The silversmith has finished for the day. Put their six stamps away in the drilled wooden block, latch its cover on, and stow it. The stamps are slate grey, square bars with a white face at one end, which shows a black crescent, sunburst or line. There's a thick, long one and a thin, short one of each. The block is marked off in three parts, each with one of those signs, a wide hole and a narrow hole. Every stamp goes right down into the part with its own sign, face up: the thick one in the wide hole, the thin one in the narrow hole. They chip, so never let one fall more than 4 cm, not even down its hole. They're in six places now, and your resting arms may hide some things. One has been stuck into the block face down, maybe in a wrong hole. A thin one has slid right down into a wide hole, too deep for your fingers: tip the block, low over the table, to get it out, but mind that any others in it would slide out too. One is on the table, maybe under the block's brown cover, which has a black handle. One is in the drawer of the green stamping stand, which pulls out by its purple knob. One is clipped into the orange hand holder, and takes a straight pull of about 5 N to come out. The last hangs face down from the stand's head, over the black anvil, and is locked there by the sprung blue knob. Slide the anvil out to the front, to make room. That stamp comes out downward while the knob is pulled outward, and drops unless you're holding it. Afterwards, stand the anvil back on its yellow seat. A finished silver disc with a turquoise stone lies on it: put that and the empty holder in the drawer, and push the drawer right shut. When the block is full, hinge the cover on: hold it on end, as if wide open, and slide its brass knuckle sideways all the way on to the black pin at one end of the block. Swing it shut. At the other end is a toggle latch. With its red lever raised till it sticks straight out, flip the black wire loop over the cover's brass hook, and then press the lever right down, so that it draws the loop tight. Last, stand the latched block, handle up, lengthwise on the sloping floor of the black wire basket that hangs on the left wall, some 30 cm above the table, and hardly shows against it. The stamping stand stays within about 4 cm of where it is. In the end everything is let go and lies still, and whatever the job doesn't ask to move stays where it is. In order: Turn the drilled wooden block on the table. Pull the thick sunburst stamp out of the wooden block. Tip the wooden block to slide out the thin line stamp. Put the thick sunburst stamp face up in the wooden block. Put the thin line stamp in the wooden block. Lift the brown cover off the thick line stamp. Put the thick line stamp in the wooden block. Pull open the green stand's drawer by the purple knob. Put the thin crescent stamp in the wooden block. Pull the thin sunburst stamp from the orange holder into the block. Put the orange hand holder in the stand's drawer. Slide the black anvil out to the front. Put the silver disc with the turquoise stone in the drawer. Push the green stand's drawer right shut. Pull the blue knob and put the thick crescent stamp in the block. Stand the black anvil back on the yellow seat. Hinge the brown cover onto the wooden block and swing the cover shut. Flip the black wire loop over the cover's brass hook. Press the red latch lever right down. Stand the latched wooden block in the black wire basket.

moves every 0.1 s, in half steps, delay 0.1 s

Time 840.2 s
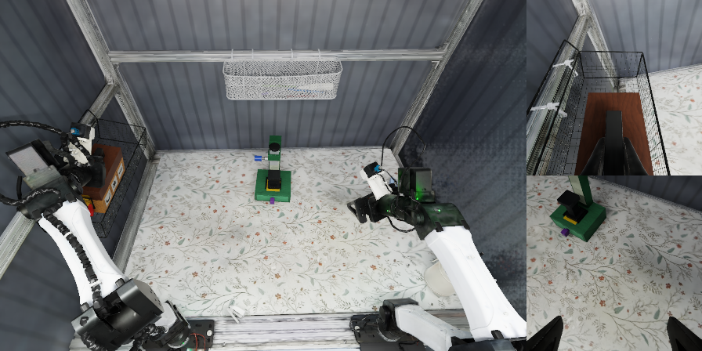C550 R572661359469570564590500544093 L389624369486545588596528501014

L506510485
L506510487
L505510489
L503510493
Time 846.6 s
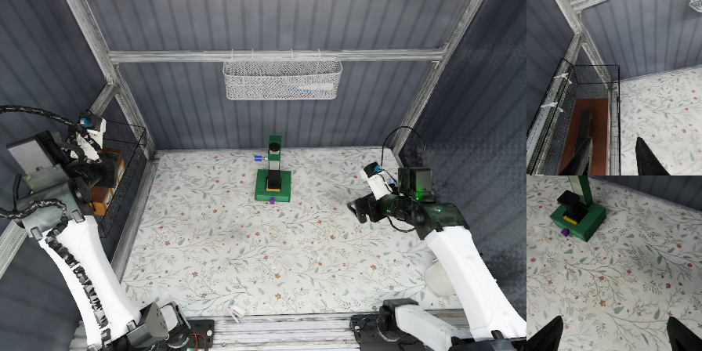C550 R572661359469570564590500544093 L407609358486544588596530501038

L499504502
L499504502
hold
hold
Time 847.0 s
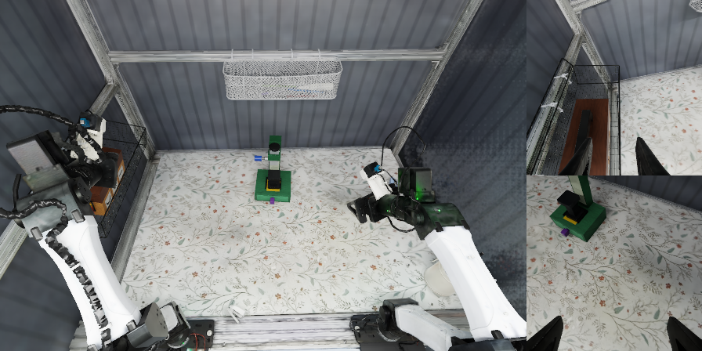C550 R572661359469570564590500544093 L407609358486544588596530501038

hold
hold
hold
hold
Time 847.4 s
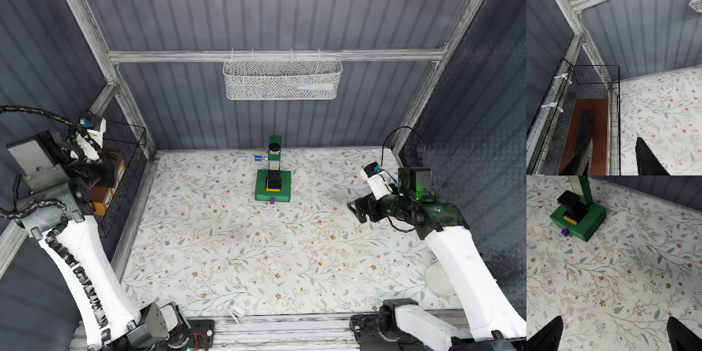C550 R572661359469570564590500544093 L407609358486544588596530501038

done
